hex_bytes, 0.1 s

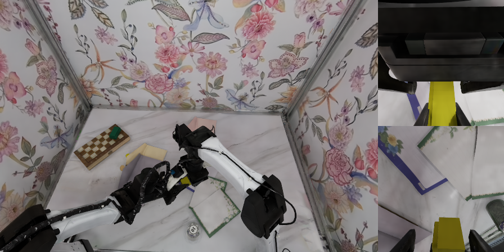R 17 725 324, -9 99 -6, 47 -1 -88, 64. L -12 729 303, 79 44 43, 48 0 -88, 27. Camera 861, 1 78 62, 100 -1 0

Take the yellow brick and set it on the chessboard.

8628017AA80B7FE7F95187C27EC793800800800D0D
